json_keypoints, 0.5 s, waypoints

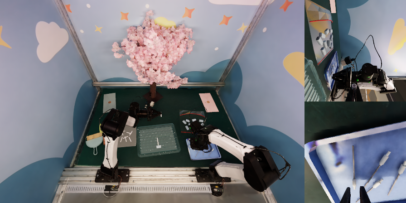R 158 -230 33, -1 -1 -100, -14 -99 1, 15. L 366 11 139, 0 -100 0, 2 0 100, 4. Camera -128 66 883, 63 0 -77, 0 -100 0
{"right": {"points": [158.6, -228.6, 153.1, 160.4, -212.1, 32.9, 155.6, -247.2, 33.2]}, "left": {"points": [366.6, 131.1, 139.3, 366.4, 11.1, 151.1, 366.0, 11.2, 127.0]}}

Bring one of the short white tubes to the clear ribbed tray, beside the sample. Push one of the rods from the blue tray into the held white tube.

{"right": {"points": [159.4, -226.2, 140.6, 160.6, -208.8, 20.5, 157.0, -245.3, 20.7]}, "left": {"points": [366.6, 131.2, 139.5, 366.4, 11.1, 149.6, 366.0, 11.2, 129.0]}}
